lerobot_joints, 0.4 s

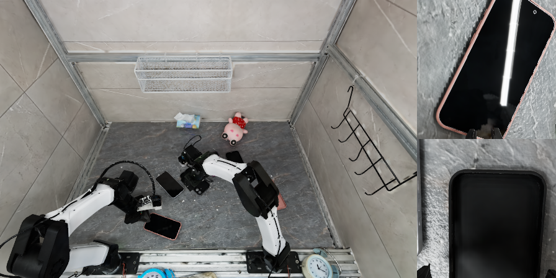R joints 42 119 85 -39 -1 -3, 338 5 31, 20 22 -95, 71 -71 -2, 85. L joints -13 75 39 -57 26 67, 154 194 48, -16 -41 -90, -97 -13 23, 14. Camera -117 -57 888, 64 -1 -77, -1 -100 0
{"right_j1.pos": 42.5, "right_j2.pos": 119.0, "right_j3.pos": 85.0, "right_j4.pos": -38.8, "right_j5.pos": -1.5, "right_j6.pos": -2.9, "right_grip.pos": 93, "left_j1.pos": -13.5, "left_j2.pos": 75.0, "left_j3.pos": 38.8, "left_j4.pos": -56.7, "left_j5.pos": 25.9, "left_j6.pos": 67.2, "left_grip.pos": 15}

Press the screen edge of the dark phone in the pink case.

{"right_j1.pos": 52.1, "right_j2.pos": 114.4, "right_j3.pos": 86.1, "right_j4.pos": -49.2, "right_j5.pos": 1.3, "right_j6.pos": -2.4, "right_grip.pos": 94, "left_j1.pos": -10.1, "left_j2.pos": 76.5, "left_j3.pos": 39.8, "left_j4.pos": -57.7, "left_j5.pos": 28.2, "left_j6.pos": 54.3, "left_grip.pos": 14}
